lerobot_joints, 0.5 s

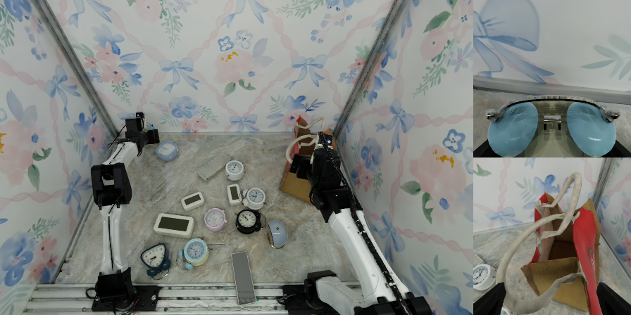R joints 7 62 57 -23 14 12, 360 -300 279, 88 -12 -45, -18 -98 -8, 92. L joints 7 151 128 -12 0 0, 694 384 58, 81 8 -58, 10 -99 0, 83. Camera -115 -43 877, 63 -1 -78, -1 -100 1
{"right_j1.pos": 7.5, "right_j2.pos": 61.8, "right_j3.pos": 57.4, "right_j4.pos": -22.8, "right_j5.pos": 13.5, "right_j6.pos": 12.1, "right_grip.pos": 100, "left_j1.pos": 6.6, "left_j2.pos": 151.1, "left_j3.pos": 128.4, "left_j4.pos": -12.4, "left_j5.pos": 0.3, "left_j6.pos": 0.4, "left_grip.pos": 90}

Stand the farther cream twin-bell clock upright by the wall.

{"right_j1.pos": 7.5, "right_j2.pos": 61.8, "right_j3.pos": 57.4, "right_j4.pos": -22.8, "right_j5.pos": 13.5, "right_j6.pos": 12.1, "right_grip.pos": 100, "left_j1.pos": 6.8, "left_j2.pos": 151.3, "left_j3.pos": 129.2, "left_j4.pos": -13.0, "left_j5.pos": 0.4, "left_j6.pos": 0.2, "left_grip.pos": 74}
